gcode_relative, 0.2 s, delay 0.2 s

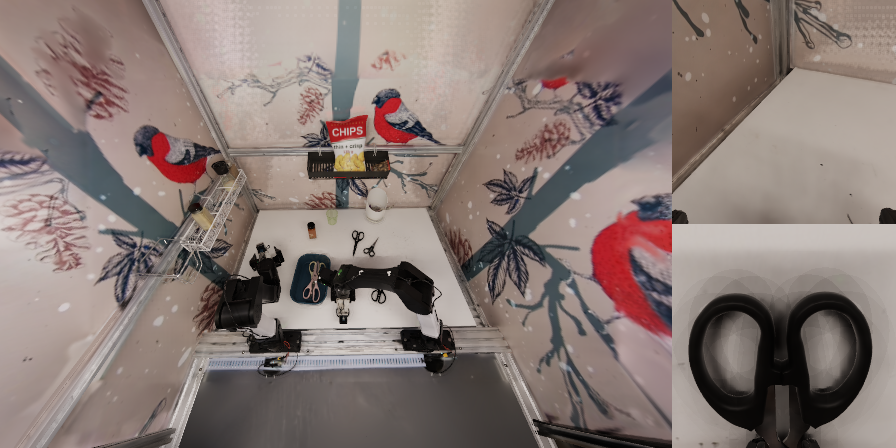R 160 32 15, -1 0 -100, 2 100 0, 16. L 354 396 117, 88 43 -20, 43 -90 -3, 86. Camera -120 59 894, 64 0 -77, -1 -100 -1

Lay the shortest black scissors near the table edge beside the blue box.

T1 G91 G1 X0.0 Y0.0 Z0.0 A0.0 B0.0 C0.0 S0.0
